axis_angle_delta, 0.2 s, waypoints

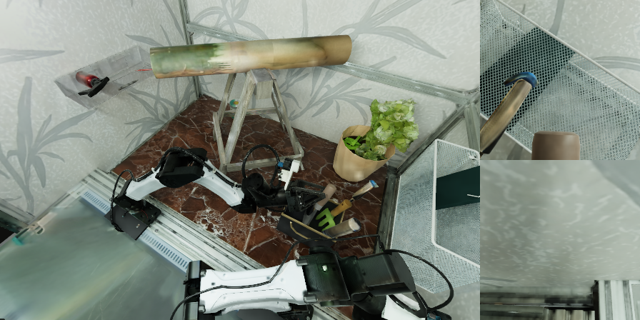R 67 -510 232, 12 -80 -58, -99 -5 -14, 47. L 264 -282 249, 35 -84 42, -81 -4 59, 56. Camera -117 -236 782, 54 32 -78, 51 -86 0

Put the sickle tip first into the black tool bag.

right position: 0.0 0.0 0.0; gripper: 4.7
left position: 0.3 2.1 0.5; rotation: 0.99 0.04 -0.14 8.4
